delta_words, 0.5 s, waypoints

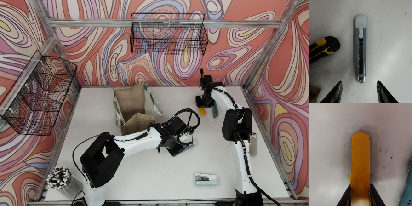R 290 865 679, -2 96 27, 100 1 2, 29. L 109 811 383, 37 91 21, 49 0 -87, 53. Camera 888, 0 77 63, 100 0 0

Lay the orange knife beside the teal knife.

R right 6 down 4 away 4 tipaway 1 cw 1 tipright 1 close 29 L open 1
